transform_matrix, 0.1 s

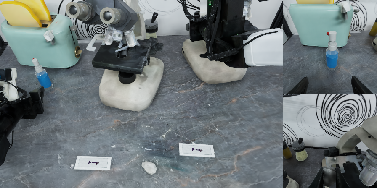R 511 -188 227, 97 -5 -24, -2 -99 14, 23. L 393 327 76, 97 -7 -23, -7 -100 1, 72. Camera -59 3 553, 66 -1 -75, -4 -100 -2
right matrix: 0.249 -0.016 0.968 0.511 0.136 -0.989 -0.052 -0.188 0.959 0.144 -0.245 0.227; gripper: 0.023
left matrix: 0.228 -0.072 0.971 0.393 -0.011 -0.997 -0.072 0.327 0.974 0.006 -0.228 0.076; gripper: 0.072

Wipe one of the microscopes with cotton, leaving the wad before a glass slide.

right matrix: 0.251 -0.023 0.968 0.511 0.136 -0.989 -0.058 -0.189 0.959 0.146 -0.245 0.226; gripper: 0.015
left matrix: 0.229 -0.072 0.971 0.393 -0.011 -0.997 -0.072 0.327 0.973 0.006 -0.229 0.076
